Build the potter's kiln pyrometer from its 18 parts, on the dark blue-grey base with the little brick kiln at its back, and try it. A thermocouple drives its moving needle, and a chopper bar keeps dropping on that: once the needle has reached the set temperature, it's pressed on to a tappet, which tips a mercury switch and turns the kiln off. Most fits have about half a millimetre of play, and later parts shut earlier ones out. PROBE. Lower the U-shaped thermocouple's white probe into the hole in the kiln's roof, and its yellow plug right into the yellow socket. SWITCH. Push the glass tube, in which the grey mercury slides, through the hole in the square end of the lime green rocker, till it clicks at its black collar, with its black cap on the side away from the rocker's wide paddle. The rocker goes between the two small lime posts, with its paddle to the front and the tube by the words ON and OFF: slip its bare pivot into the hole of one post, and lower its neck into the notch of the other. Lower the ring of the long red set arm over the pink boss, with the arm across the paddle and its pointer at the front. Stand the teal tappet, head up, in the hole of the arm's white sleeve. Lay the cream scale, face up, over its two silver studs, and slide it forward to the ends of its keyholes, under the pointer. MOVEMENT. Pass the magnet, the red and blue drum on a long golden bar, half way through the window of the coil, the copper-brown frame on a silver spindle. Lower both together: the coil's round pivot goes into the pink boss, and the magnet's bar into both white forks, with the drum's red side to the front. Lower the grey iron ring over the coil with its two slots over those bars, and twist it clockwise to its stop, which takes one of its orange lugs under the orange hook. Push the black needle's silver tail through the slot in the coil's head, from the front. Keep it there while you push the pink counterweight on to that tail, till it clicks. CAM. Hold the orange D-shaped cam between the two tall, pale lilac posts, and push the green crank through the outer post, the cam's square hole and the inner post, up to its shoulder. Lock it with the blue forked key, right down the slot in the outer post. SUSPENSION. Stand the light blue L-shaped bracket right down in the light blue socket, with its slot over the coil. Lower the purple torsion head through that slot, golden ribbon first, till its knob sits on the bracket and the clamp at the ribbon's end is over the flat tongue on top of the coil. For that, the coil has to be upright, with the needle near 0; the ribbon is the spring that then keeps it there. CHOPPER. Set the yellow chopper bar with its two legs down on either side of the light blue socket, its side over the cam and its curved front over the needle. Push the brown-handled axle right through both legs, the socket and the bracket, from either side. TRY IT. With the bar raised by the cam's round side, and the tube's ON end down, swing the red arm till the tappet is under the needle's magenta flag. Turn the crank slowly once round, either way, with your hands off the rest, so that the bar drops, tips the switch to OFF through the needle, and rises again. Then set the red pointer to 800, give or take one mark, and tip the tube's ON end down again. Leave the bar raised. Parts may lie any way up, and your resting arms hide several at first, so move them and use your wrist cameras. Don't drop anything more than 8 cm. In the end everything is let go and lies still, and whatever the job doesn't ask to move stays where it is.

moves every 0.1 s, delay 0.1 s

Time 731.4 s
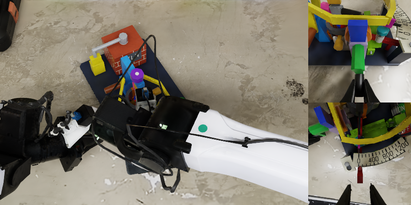C563 R504649298498597526598497519032 L472666315574557536546496411013

L500500500500500500495
L500500500500500500506
hold
hold
hold
